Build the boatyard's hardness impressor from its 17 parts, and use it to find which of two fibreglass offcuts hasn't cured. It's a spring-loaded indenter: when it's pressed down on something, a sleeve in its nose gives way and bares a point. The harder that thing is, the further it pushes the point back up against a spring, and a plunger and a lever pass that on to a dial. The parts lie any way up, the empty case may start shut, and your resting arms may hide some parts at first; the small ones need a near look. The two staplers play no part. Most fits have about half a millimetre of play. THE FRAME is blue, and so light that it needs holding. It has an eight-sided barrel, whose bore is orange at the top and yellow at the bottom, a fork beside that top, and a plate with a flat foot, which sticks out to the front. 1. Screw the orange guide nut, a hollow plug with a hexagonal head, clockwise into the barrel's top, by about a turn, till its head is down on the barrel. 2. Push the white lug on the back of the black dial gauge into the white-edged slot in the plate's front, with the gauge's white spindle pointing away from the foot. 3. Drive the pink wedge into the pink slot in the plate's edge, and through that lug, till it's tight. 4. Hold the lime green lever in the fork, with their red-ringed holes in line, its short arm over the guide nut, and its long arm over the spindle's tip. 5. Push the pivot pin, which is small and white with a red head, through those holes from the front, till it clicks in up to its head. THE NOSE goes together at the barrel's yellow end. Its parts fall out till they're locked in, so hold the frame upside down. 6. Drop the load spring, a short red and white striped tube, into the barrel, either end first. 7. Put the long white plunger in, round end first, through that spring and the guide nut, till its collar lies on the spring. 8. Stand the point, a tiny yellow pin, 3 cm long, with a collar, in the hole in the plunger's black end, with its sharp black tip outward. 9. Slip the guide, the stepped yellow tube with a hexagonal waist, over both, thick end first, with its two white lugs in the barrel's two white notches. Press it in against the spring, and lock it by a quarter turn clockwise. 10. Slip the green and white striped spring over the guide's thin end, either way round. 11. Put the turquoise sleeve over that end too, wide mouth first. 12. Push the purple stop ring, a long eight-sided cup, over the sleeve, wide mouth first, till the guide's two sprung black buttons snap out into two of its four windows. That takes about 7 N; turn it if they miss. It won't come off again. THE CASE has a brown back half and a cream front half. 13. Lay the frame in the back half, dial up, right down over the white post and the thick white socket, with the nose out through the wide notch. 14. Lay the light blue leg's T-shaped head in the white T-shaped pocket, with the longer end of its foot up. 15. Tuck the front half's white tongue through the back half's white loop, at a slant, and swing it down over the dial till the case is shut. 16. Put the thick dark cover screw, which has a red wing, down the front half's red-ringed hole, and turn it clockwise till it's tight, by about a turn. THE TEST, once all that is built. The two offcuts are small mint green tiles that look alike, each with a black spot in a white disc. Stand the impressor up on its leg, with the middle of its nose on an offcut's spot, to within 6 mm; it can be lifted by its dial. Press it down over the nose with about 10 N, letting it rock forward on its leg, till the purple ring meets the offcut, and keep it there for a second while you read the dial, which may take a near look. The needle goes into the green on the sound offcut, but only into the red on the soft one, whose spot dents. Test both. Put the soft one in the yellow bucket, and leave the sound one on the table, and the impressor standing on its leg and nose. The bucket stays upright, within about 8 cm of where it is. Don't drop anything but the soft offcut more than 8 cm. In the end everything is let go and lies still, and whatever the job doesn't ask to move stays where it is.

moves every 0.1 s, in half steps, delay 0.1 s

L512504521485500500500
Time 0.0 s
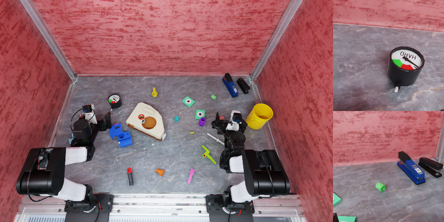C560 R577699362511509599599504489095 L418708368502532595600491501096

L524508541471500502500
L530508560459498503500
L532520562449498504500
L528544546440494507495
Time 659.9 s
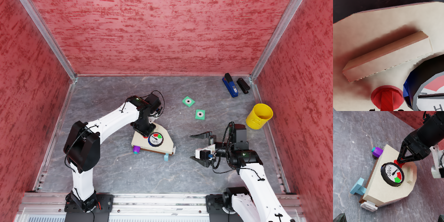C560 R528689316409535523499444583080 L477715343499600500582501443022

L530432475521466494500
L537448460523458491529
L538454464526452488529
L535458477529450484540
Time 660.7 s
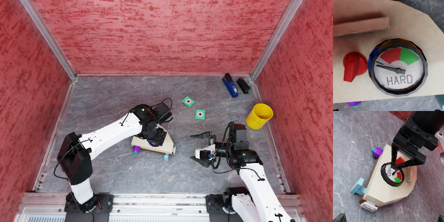C560 R528689316409535523499444583080 L486707333500599516595505469086

L516486512516480485500
L516486512515484485500
L515488510515486485500
L518484512515486485500
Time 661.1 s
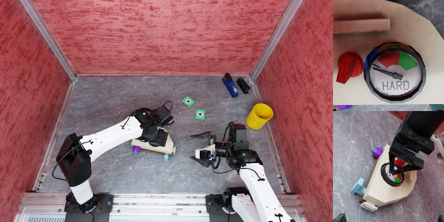C560 R528689316409535523499444583080 L487709333500598519597504477090

L517478510515490485500
L514472513513492486500
L512470511511494488500
L509468510509494489500
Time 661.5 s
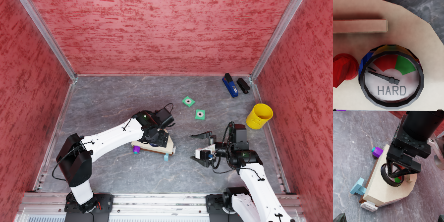C560 R528689316409535523499444583080 L488711333501598521598503480090

L507468510509494489500
L509468510509496489500
L507472509508496491500
L506480507507498494500
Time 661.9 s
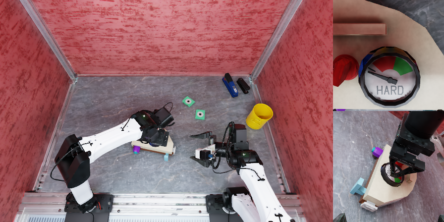C560 R528689316409535523499444583080 L489709334504597523598501481090

L504492505
L503496503
hold
hold
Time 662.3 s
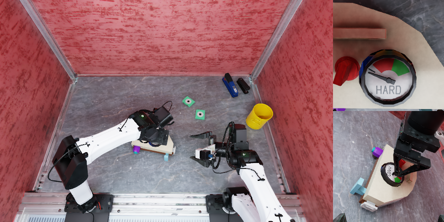C560 R528689316409535523499444583080 L489707334505597525598500482090

hold
L502518508
L504532513
L504540513499500502500
L501550510497500505500
L498556507494502508500
L493560506494502508500
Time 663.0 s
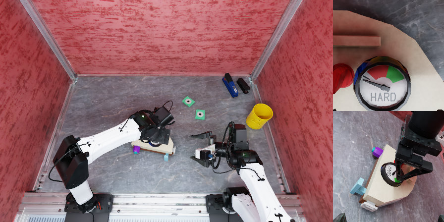C560 R528689316409535523499444583080 L491708336507596527598498482090

L493556504494502508500
L490550503493502506500
L491548505493502506500
L489550505494502508500
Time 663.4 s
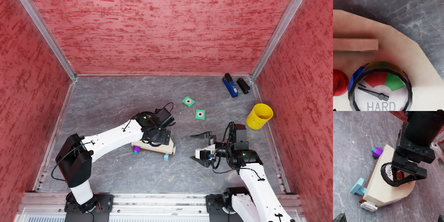C560 R528689316409535523499444583080 L491712337507596528598498482090

L490552503494502508500
L489548499492502509500
L489542499492502509500
L489536499494502508500
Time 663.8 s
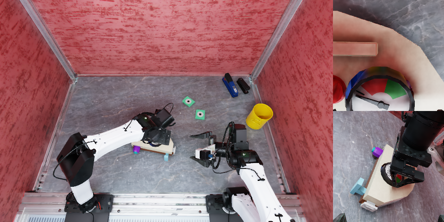C560 R528689316409535523499444583080 L491714338507596528598498483090

L489534497494502508500
L487534498494502508500
L487534498494502508500
L487530498494502508500
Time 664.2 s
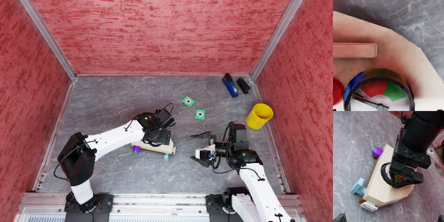C560 R528689316409535523499444583080 L491715338507596527598498483090

L491520498495502505500
L498506499
hold
hold
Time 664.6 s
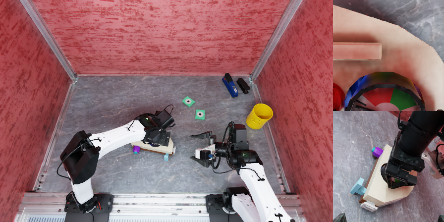C560 R528689316409535523499444583080 L490718338504597525598500482090

hold
L501500498499500498460
L499500498499500498460
L499500498499500498460
